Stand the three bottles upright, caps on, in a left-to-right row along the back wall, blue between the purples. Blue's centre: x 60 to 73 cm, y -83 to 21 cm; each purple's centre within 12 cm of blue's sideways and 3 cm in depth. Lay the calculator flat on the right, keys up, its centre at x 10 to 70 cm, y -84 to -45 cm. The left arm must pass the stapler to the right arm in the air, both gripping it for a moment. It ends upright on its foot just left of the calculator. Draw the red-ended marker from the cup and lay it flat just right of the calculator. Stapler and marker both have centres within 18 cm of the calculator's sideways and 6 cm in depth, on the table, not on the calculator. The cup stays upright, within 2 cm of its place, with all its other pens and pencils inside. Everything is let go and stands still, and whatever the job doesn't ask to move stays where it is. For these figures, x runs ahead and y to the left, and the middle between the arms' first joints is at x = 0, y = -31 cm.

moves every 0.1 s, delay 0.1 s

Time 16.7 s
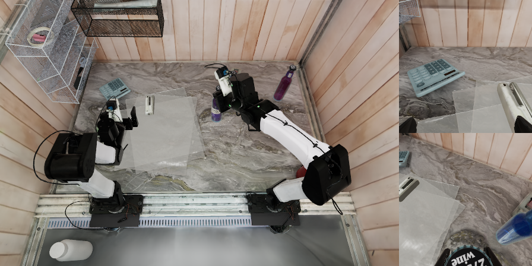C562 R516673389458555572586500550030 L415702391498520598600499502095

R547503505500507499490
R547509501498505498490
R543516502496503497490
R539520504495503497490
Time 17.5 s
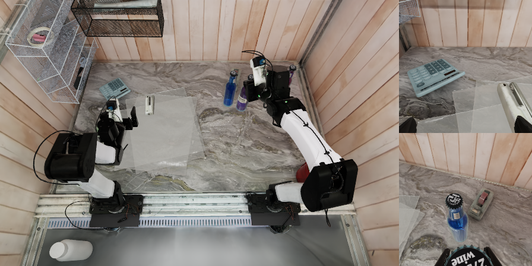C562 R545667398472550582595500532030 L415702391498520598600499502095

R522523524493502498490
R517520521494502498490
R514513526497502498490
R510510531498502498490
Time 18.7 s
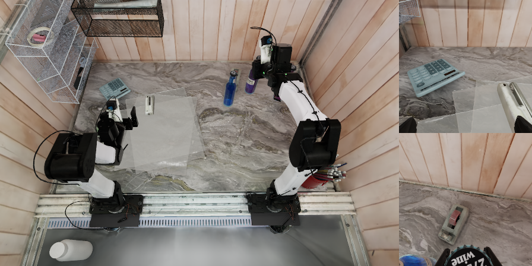C562 R557671425484552584598500519030 L415702391498520598600499502095

R512514542496507500490
R510517531495506500490
R511521528494506500490
R511523529493507499490
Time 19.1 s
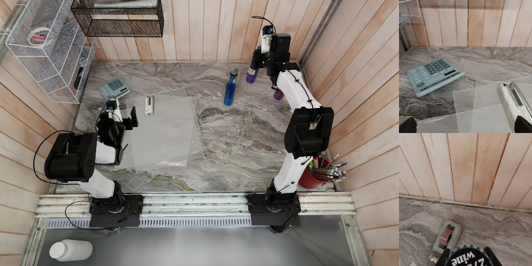C562 R559669437488550586599500514030 L415702391498520598600499502095

R512522539493508499490
R510521528494506499490
R512527526493506499490
R512532524492506500490
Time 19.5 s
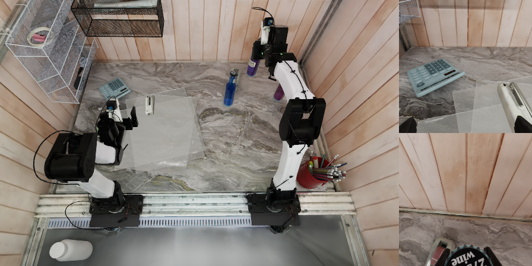C562 R562669449492550586600500509030 L415702391498520598600499502095

R511531525493506500490
R509538517493505499490
R507542507492504499490
R505541503493503499490
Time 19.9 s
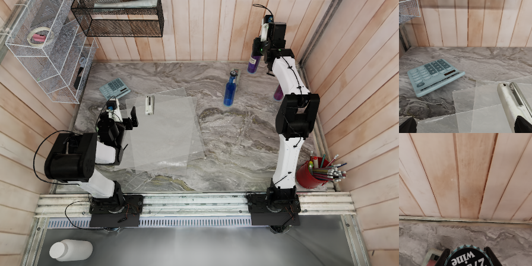C562 R564674456496551586600500505030 L415702391498520598600499502095

R505536502494502499490
R504536501495502499490
R504537500495502499490
R504539500494502499490
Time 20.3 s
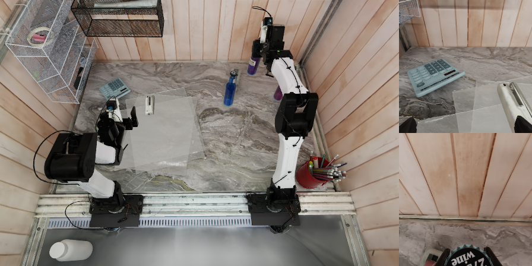C562 R564677457496551586600500504030 L415702391498520598600499502095

R504539499494502499490
R503537500495501499490
R503538499495501499490
R503536499495501499490
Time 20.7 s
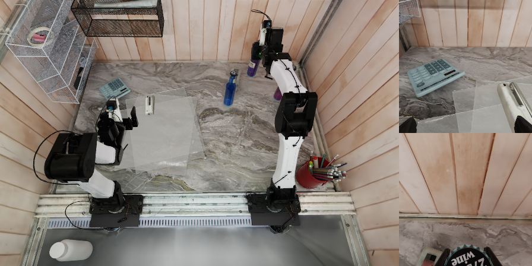C562 R564679457497551586600500504030 L415702391498520598600499502095

R503532499495501499490
R503529499495501499490
R503528500495501499490
R503529499495501499490
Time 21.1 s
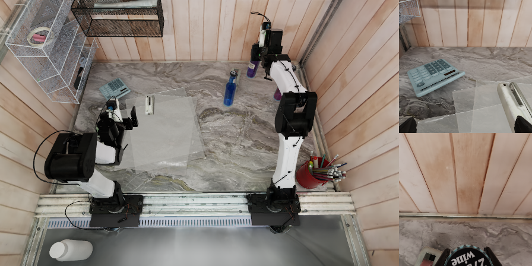C562 R564681457497551586600500504030 L415702391498520598600499502095

R503529499495501499490
R503528498495501499490
R503521498495501500490
R502510499
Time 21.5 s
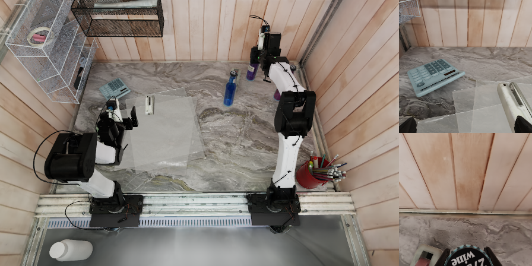C562 R565685457497553585600500503030 L415702391498520598600499502095

R502510497497501500490
R502510497497500499490
R501509497497500499490
R501509497497500499490
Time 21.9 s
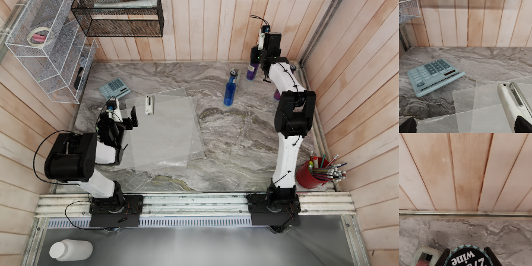C562 R565685457497552585600500503030 L415702391498520598600499502095

R501509497497500499490
R501509497497500499490
R501509497497500500490
R501509497497500500490
R501509497497500500490
R501509497497500500490
R501509497497500500490
R500508497496500500490
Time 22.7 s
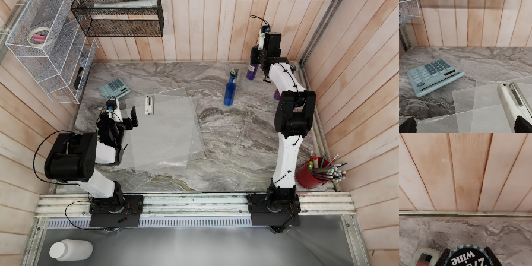C562 R565685457497552585600501503030 L415702391498520598600499502095

R500508497496500500490
R500508497496500500490
R500508497497500500490
R500508497497500500490
R500508497497500500490
R500508497497500500539
R500507497497500500539
R500507498497500500533
R498501501
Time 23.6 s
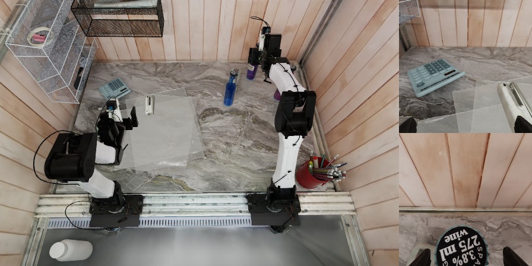C562 R566688456498555583600500502067 L415702391498520598600499502095

R496496503
R496492503503499500500
R497491503503499500500
R499483494503500500500
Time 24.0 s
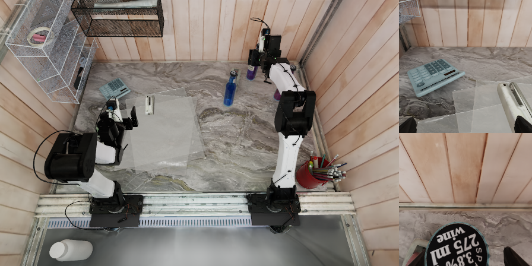C562 R566689456498557582600500502068 L415702391498520598600499502095

R499474485503500500500
R500459475503500500500
R500436468505500500500
R500432476507500500500
R507431471507501500500
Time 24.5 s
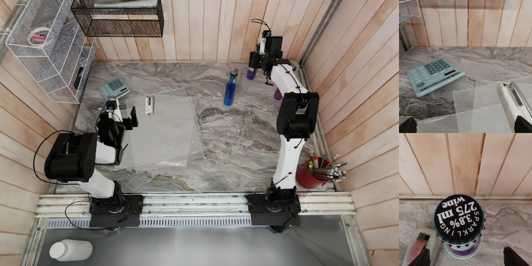C562 R566685450498559581600500502068 L415702391498520598600499502095

R514442464504503500500
R523458458500505500500
R530464457500507500500
R532469461501508500500
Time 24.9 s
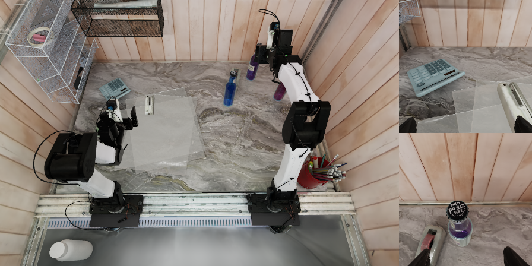C562 R570671441500555583600500500068 L415702391498520598600499502095

R532479461501508500500
R531486461501507500500
R530490462502507500500
R528491467503507500500
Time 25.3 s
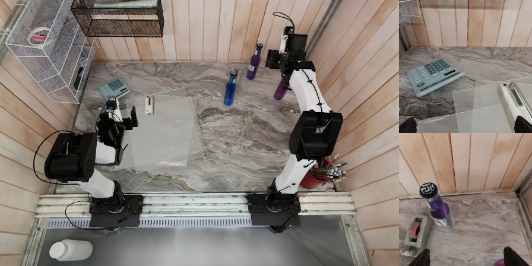C562 R580669430507558581600500492068 L415702391498520598600499502095

R523490473505506500500
R518489478506505499500
R515488482507504499500
R512485487507503499500
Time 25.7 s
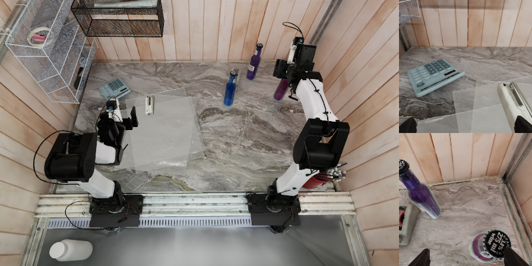C562 R588674421512560579599500485068 L415702391498520598600499502095

R510482490507502499500
R508481491507502499500
R506482491507501499500
R506483491507501499500
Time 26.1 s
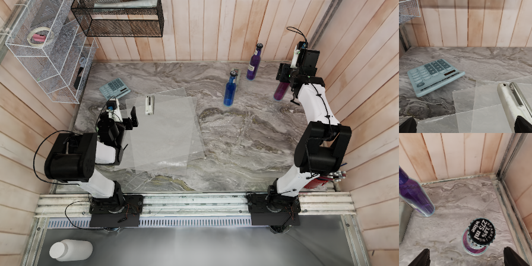C562 R591675418514559579598500482068 L415702391498520598600499502095

R506483492506501499500
R506483492506501499500
R504483493506501499500
R502482494506500499500
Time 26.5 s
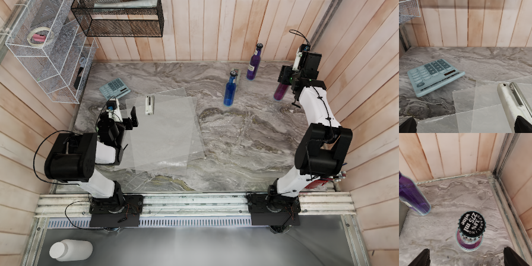C562 R593676416516559579598500480068 L415702391498520598600499502095

R500481496506500499500
R500480497506499499500
R500480497506499500500
R500481496506499500500
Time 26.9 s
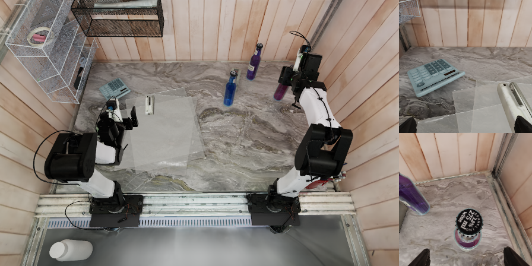C562 R594676415516559579598500480068 L415702391498520598600499502095

R499481496505500499500
R498483498505499499500
R498488500503499500500
R500496501
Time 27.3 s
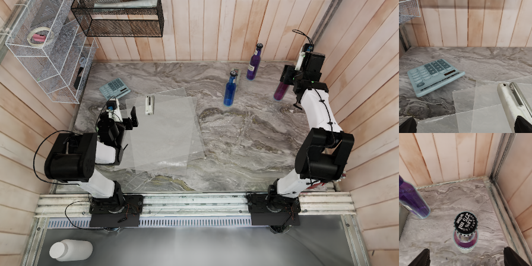C562 R594671414517554582598500479068 L415702391498520598600499502095

hold
hold
hold
hold
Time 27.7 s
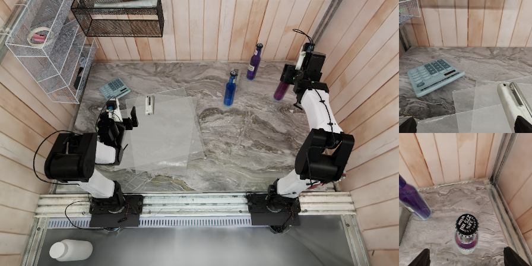C562 R594671414517554582598500480068 L415702391498520598600499502095

R501510508
R503520516
R504527521
R505530523
R504525520
R504517516
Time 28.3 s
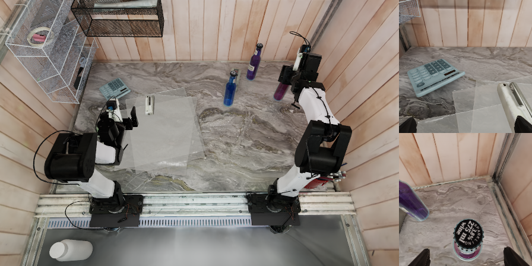C562 R594678419516556581598500480068 L415702391498520598600499502095

R503513514
R503512512
R503513511
R503513511
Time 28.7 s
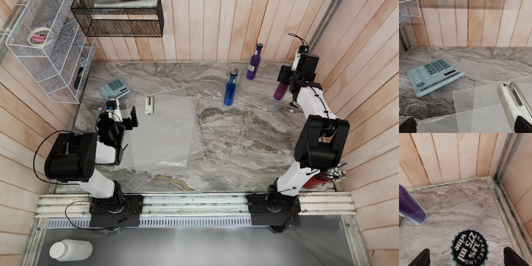C562 R595681422516555582598500480068 L415702391498520598600499502095

R503513510
R503513510
R503511510
R503508508
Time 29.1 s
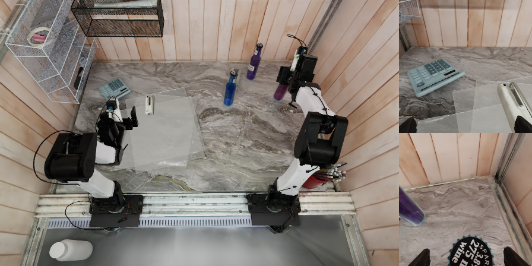C562 R595684424516555582598500480068 L415702391498520598600499502095

R502506507
R502504505
R502504505
R502504505
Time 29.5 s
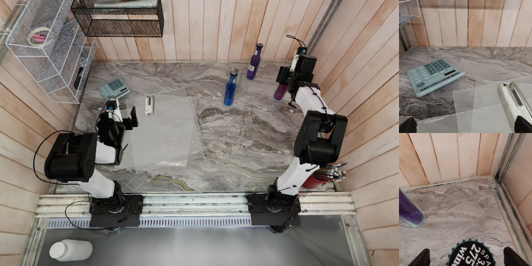C562 R595685425516555582598500480068 L415702391498520598600499502095

R502504505
R502504504
R502502502
hold
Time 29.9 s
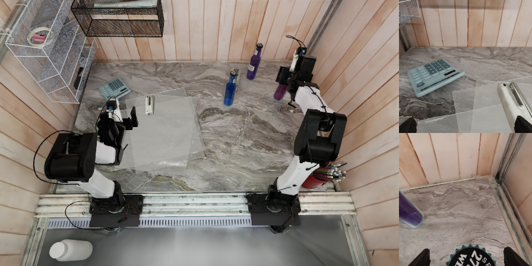C562 R596686426516555582598500480068 L415702391498520598600499502095

hold
hold
hold
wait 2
R499500500500500500460
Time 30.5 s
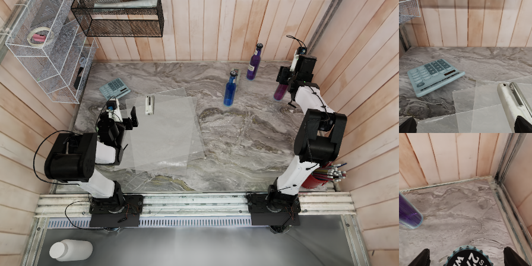C562 R596686426516555582598500480068 L415702391498520598600499502095

R500500500500500500460
R500500500500500500460
R499501500500500500470
R500501500500500500471
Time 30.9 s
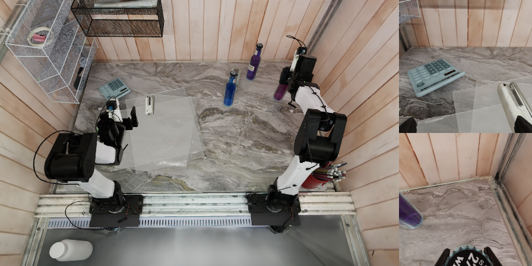C562 R596686426516555582598500480030 L415702391498520598600499502095

R500500500500500500471
R500487500
R500474500
R499463500
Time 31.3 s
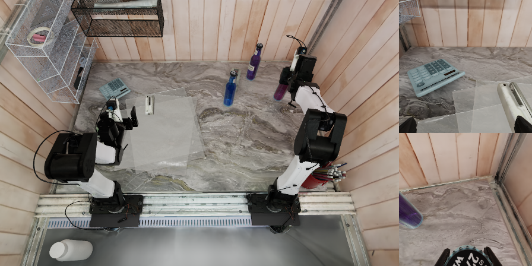C562 R596686426516556581598500480030 L415702391498520598600499502095

R500452501
R500453503506500499490
R501456506509500498490
R501462506510500498490
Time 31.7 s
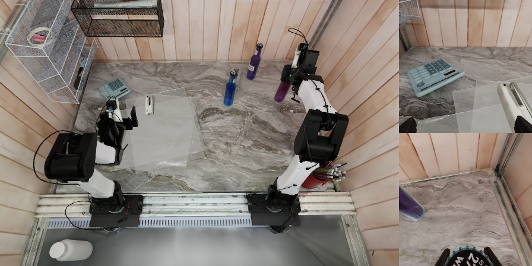C562 R596683424515562577598500480030 L415702391498520598600499502095

R502464506510501498490
R502462508511501498490
R502460509513501497490
R503461509513501497490
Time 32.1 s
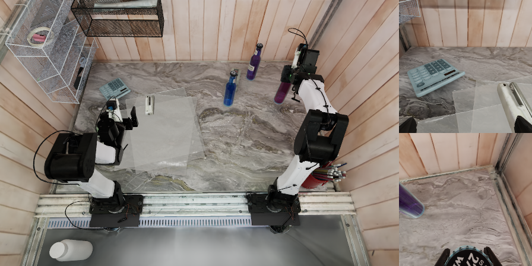C562 R596683424515564576598500480030 L415702391498520598600499502095

R502466507511500498490
R501471504509500498490
R501475502507500499490
R500481501506500499490
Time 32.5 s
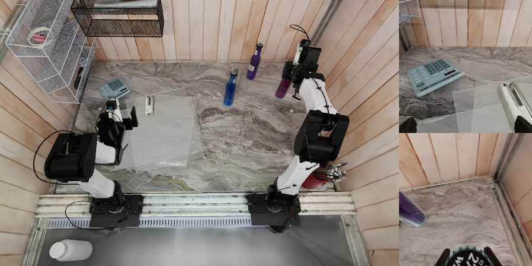C562 R596678426516559579598500480030 L415702391498520598600499502095

R501490501503500499490
hold
R500505500
R500506499
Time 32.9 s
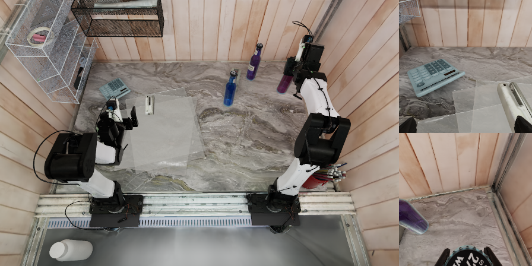C562 R596673426517554583598500480030 L415702391498520598600499502095

R500506499
R506506510498501500490
R512507522
R519508534498502501490
R523516541497503501490
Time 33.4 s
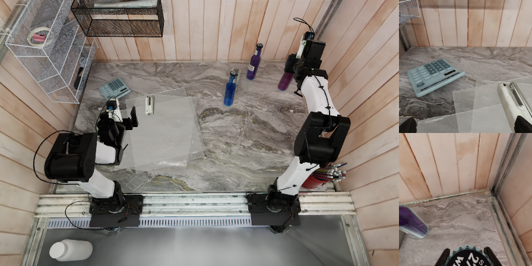C562 R598669430517552584598500480030 L415702391498520598600499502095

R523526538494503501490
R521531536492503502490
R520530535492502502490
R520527535493502502490
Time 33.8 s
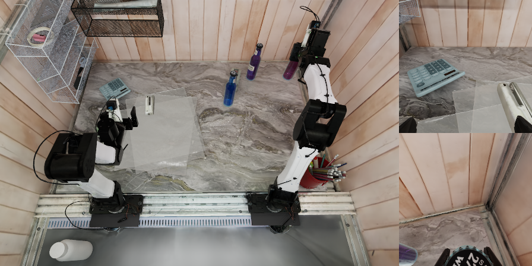C562 R606669443520550584597500477030 L415702391498520598600499502095

R520531533494502502490
R518536529493502502490
R512538519492501503490
R506545510492501503490
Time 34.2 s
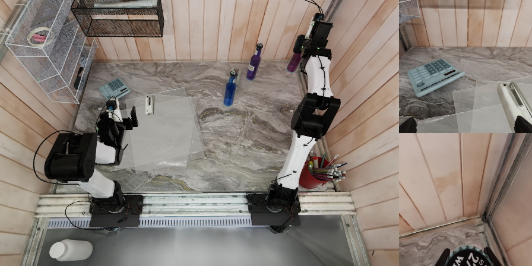C562 R613670456523549584597500474030 L415702391498520598600499502095

R502547503492500503490
R501545502493500502490
R501543503494500502490
R501542503495500502490
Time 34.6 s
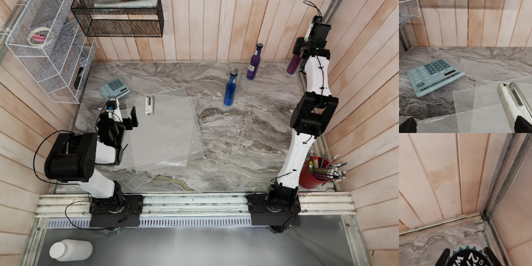C562 R613675456523552583597500474030 L415702391498520598600499502095

R501540504495500502490
R501541503495500502490
R501541503496500502490
R501541502496500502490
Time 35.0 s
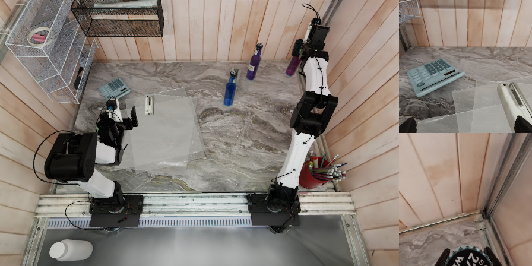C562 R613678456523552583597500474030 L415702391498520598600499502095

R501541501495500502490
R501535501496500502490
R501529502497501501490
R501528502497501501490
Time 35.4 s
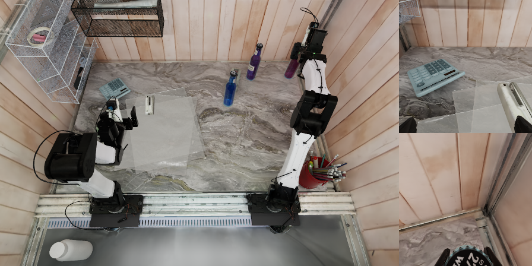C562 R613681456522553582597500474030 L415702391498520598600499502095

R501528501496500502490
R501528501496500502490
R500529500495500502490
R500528500496500502490
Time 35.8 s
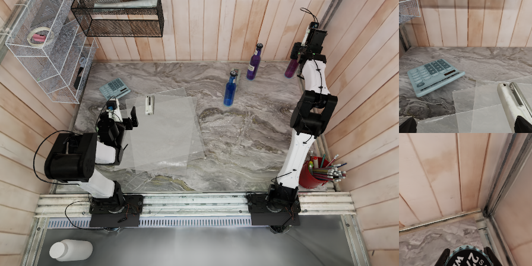C562 R614682456523552583597500474030 L415702391498520598600499502095

R500524500496500502490
R500515499497500501490
R500510498497500501490
R500510498497500501490
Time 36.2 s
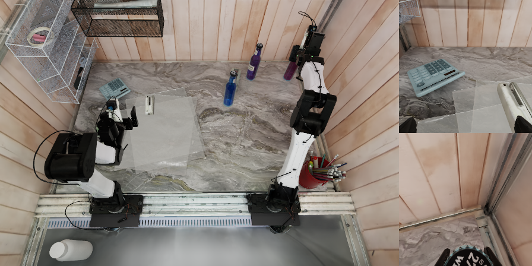C562 R614686457522553582596500474030 L415702391498520598600499502095

R500509498497500501490
R500509498497500501490
R500509498497500501490
R500509498497501501490
R500509498497501501490
R500509498
R499508498
R499508499
R499508499
R499508498
R498508498
R498508497
R499508497
R500508497
R500508497
R499507497497500500539
R499507497497500500539
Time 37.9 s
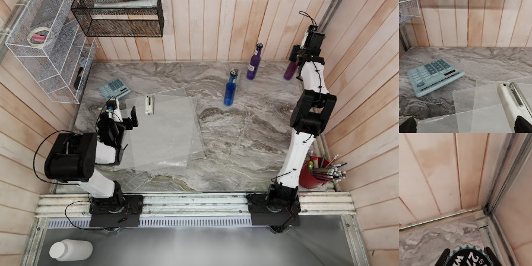C562 R614686457523553582596500473032 L415702391498520598600499502095

R500507498498500500533
R501500499
R501494500
R500493501
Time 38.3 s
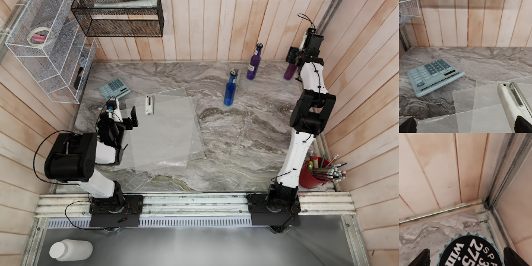C562 R614690456522556580596500473068 L415702391498520598600499502095

R500492501
R498481491
R496471482
R492449471503499499500
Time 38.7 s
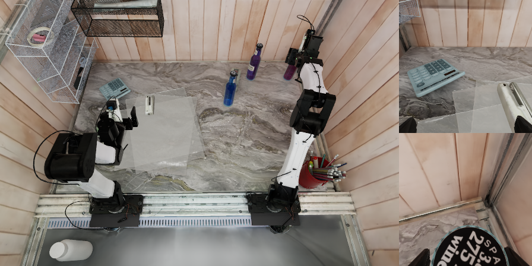C562 R614692455522558578596500473068 L415702391498520598600499502095

R491421467506499498500
R493424476507499498500
R484437477506497499500
R475461477502495500500
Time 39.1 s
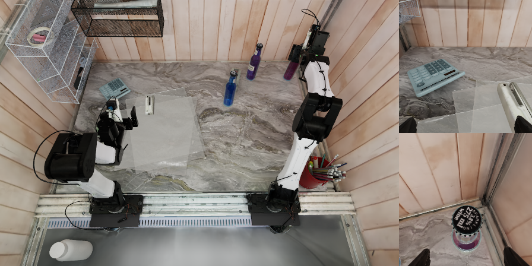C562 R612677447522555581596500473068 L415702391498520598600499502095

R467475473499493500500
R457478473499491500500
R453473474501489500500
R452470476503489499500
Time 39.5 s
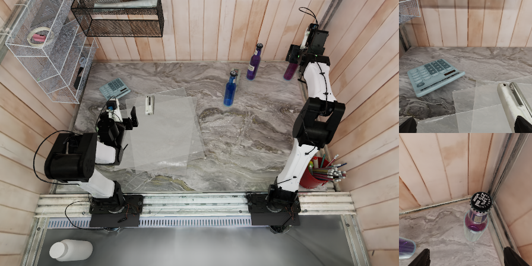C562 R603673440519557580597500477068 L415702391498520598600499502095

R465474482503491499500
R465477482503491499500
R463479481503490499500
R456479477502488500500
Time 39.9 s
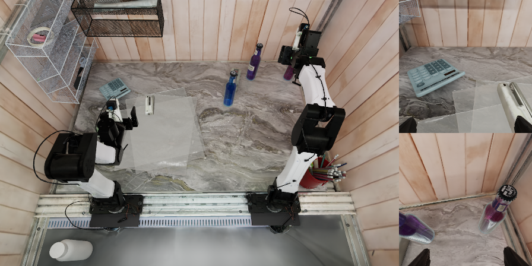C562 R593670435513557581599500484068 L415702391498520598600499502095

R463475483504490500500
R463474482504490500500
R462480479503490500500
R456484476503488499500
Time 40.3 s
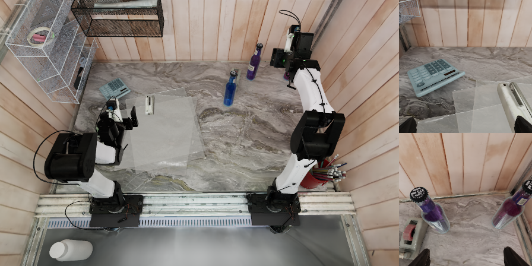C562 R582667431506557582600500492068 L415702391498520598600499502095

R463484481503490500500
R464485481504490500500
R464487481504490500500
R458492477504489500500
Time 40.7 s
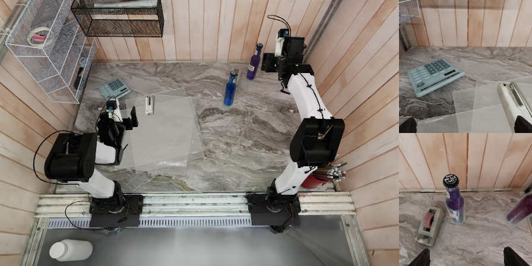C562 R571668425499558582600500501068 L415702391498520598600499502095

R465487484505491500500
R466486485506491500500
R466487484506491500500
R459491480505490500500
